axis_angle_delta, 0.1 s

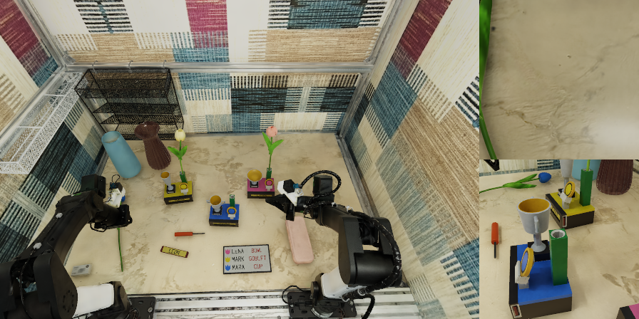R 295 -166 143, 26 94 -20, 96 -27 -2, 0. L 257 334 95, 25 -9 -97, 7 -99 11, 28. Camera -116 -60 887, 62 -1 -78, -3 -100 -1

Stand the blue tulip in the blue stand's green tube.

right position: 0.0 -0.1 1.1; rotation: 0.60 -0.60 0.53 1.8
left position: -1.1 2.3 -1.4; rotation: 0.25 0.84 0.48 8.3; gripper: 2.8
